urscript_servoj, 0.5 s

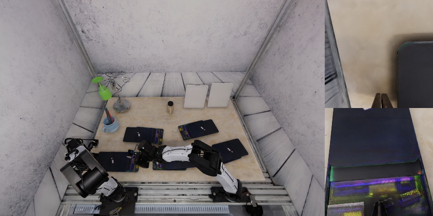R joints 68 129 84 -4 -13 -13, 181 227 20, 5 68 -73, 100 -7 0, 0. L joints 48 85 41 -32 0 53, 182 507 23, 17 17 -97, -6 -98 -19, 0. Camera -125 54 891, 65 1 -76, 0 -100 -1
servoj([1.1887, 2.2530, 1.4688, -0.0642, -0.2263, -0.2268]) # right
rq_move(255) # right
servoj([0.8416, 1.4800, 0.7168, -0.5576, 0.0082, 0.9268]) # left
rq_move(255) # left

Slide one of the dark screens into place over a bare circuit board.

servoj([1.1870, 2.2577, 1.4675, -0.0882, -0.2256, -0.2300]) # right
servoj([0.8338, 1.4943, 0.6877, -0.4672, -0.0163, 0.9245]) # left
